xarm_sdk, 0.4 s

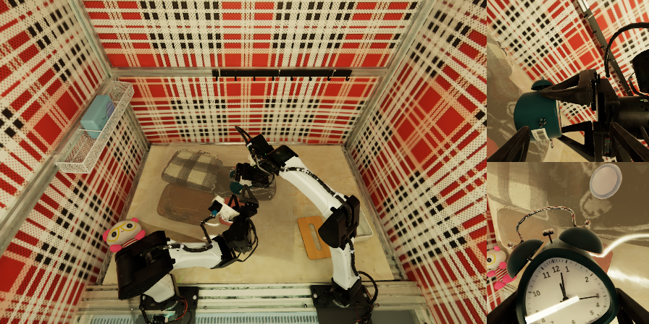R 364 35 207, 18 45 -87, 2 -89 -46, 86. L 288 55 246, 100 5 4, 0 -55 83, 76. Camera -107 53 912, 63 -2 -78, -1 -100 1
right.set_servo_cartesian([363.5, 34.8, 206.8, -152.4, -9.5, -3.7])
right.set_gripper_position(792)
left.set_servo_cartesian([287.9, 54.9, 245.9, 87.4, -33.5, 94.2])
left.set_gripper_position(705)

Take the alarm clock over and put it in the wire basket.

right.set_servo_cartesian([369.4, 38.1, 248.9, -147.0, -15.1, -4.6])
right.set_gripper_position(695)
left.set_servo_cartesian([287.9, 54.9, 245.9, 87.5, -33.5, 94.2])
left.set_gripper_position(714)
